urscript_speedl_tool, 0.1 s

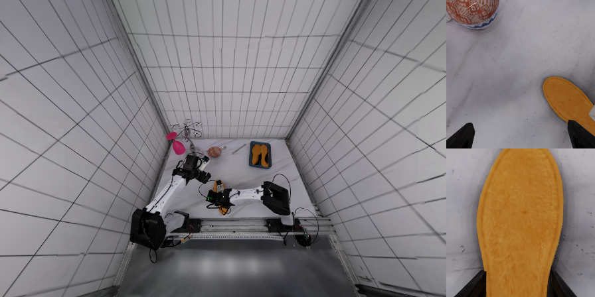R -12 874 295, -11 90 42, 97 0 25, 62. L -125 741 410, 34 82 46, 81 -1 -58, 93. Camera 888, 0 76 64, 100 0 0

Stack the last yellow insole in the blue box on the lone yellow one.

speedl(in_tool([0.077, 0.010, -0.133, 0.06, 0.05, 0.04]), a=5) # right
rq_move(196) # right
speedl(in_tool([0.000, 0.000, 0.000, 0.00, 0.00, 0.00]), a=5) # left
rq_move(0) # left
